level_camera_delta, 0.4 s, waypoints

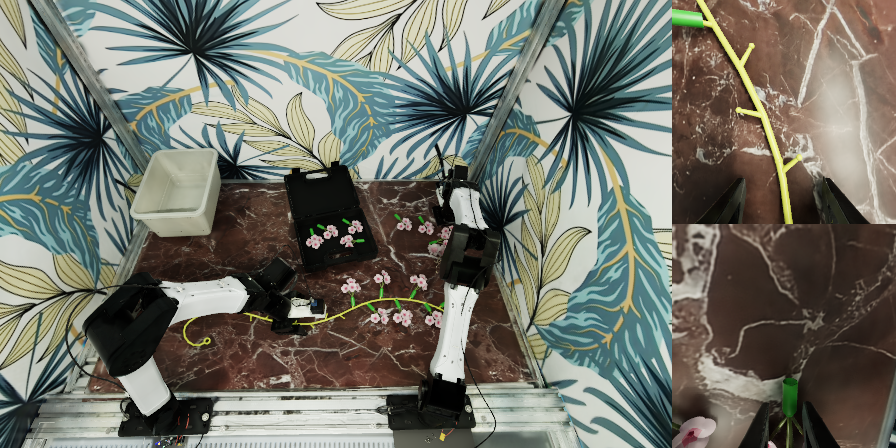R 382 862 652, 21 94 26, 96 -25 11, 25. L -77 865 312, 54 84 -6, -9 -1 -100, 55. Camera 880, 1 80 60, 100 -1 0

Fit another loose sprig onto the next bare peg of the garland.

R502501517507501502501 L500500500500500500501
